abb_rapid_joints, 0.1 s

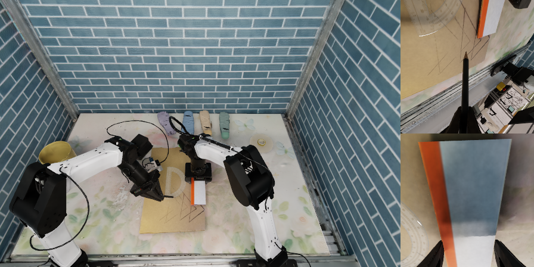R joints 35 121 90 -58 -1 35, 324 -81 29, -2 1 -100, -1 -100 -1, 58. L joints -30 100 73 -64 44 -26, 210 54 124, -36 -59 -73, 8 -79 60, 7. Camera -140 -72 862, 66 -2 -75, -2 -100 1
T_ROB_R: MoveAbsJ [34.7,120.9,89.6,-58.2,-0.5,35.1], vmax, fine, tool0;
T_ROB_R: g_MoveTo 58.2;
T_ROB_L: MoveAbsJ [-29.8,100.2,72.7,-63.5,43.7,-25.8], vmax, fine, tool0;
T_ROB_L: g_MoveTo 6.6;

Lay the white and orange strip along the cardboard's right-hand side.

T_ROB_R: MoveAbsJ [34.6,120.2,88.7,-57.4,-0.5,34.9], vmax, fine, tool0;
T_ROB_R: g_MoveTo 53.8;
T_ROB_L: g_MoveTo 0.0;
